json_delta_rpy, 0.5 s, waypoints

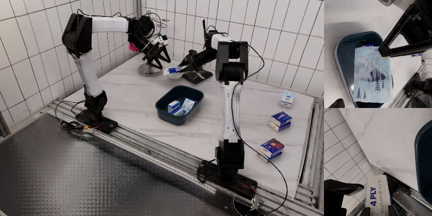R 347 65 182, -23 80 -56, -37 -60 -71, 18. L 303 131 209, 21 -74 -64, -27 -67 69, 75. Camera -589 -391 718, 69 41 -59, 52 -86 1

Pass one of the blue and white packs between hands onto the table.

{"right": {"position": {"x": -1.0, "y": -1.3, "z": -1.0}, "rotation": {"roll": -0.2, "pitch": -0.2, "yaw": 0.1}, "grip": 0.05}, "left": {"position": {"x": 1.1, "y": -0.4, "z": -2.4}, "rotation": {"roll": 0.4, "pitch": 0.3, "yaw": 0.2}, "grip": 0.85}}
